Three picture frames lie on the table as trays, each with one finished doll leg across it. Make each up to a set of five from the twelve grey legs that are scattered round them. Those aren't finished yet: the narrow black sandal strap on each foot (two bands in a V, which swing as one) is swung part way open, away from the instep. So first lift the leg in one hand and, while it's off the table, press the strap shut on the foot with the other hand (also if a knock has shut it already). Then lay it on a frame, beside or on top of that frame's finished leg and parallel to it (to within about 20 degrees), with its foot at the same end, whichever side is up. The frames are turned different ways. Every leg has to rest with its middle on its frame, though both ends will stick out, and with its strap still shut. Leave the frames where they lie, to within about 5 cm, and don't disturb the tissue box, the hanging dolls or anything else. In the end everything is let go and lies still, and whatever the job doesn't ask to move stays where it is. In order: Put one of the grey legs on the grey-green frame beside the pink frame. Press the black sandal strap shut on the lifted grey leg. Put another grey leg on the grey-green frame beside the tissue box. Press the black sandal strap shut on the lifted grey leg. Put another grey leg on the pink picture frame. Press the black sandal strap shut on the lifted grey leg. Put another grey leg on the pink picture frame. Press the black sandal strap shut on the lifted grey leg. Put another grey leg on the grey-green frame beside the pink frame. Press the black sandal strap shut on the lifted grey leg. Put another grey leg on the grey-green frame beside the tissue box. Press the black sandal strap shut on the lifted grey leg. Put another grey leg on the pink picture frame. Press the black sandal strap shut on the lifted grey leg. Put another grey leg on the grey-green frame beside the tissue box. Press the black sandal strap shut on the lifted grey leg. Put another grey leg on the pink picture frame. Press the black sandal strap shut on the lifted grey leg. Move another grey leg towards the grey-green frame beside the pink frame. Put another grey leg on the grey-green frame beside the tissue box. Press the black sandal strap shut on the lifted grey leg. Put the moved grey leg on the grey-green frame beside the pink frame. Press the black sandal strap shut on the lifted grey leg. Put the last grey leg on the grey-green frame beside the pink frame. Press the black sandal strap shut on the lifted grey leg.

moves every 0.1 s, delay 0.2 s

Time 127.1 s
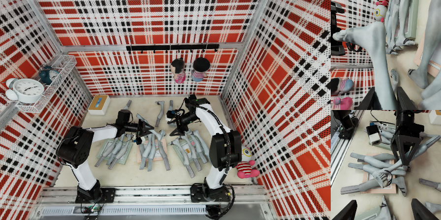C551 R503674353422562491488499599080 L474693366595530502471593480029

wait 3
R481507499500501503500
R463516497499502504500
R460521495498501503500
R467516498499501503500
R481507506502502503500
R489506506501502502500
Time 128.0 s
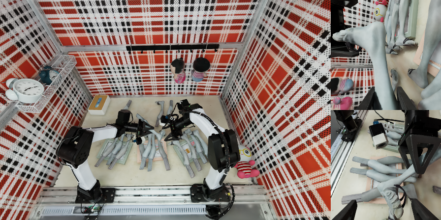C551 R493682348422560485485506599080 L474693366595531502470593480029

R495500508502502502500
R498495508503502502500
R499495508503502501460
R499496507503501501460
